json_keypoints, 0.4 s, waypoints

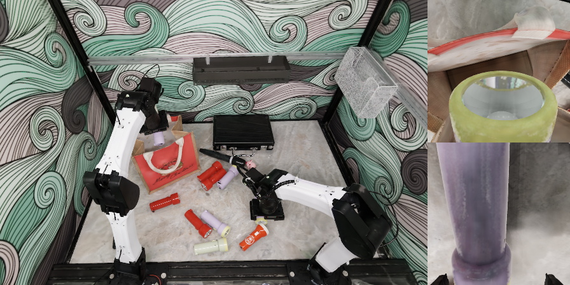R 182 -147 45, -3 -3 -100, -4 -100 3, 71. L 440 251 273, 45 6 -89, 24 -97 5, 35. Camera -161 25 879, 66 2 -75, -1 -100 -3
{"right": {"points": [185.9, -143.5, 165.4, 183.8, -102.1, 44.0, 180.3, -192.7, 47.0]}, "left": {"points": [386.2, 243.5, 379.8, 446.6, 224.4, 274.2, 433.3, 277.9, 271.3]}}

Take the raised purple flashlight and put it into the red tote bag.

{"right": {"points": [189.1, -139.1, 141.0, 190.8, -93.5, 20.9, 185.9, -184.9, 21.1]}, "left": {"points": [408.9, 250.2, 312.8, 467.4, 230.9, 208.0, 467.5, 268.8, 208.0]}}
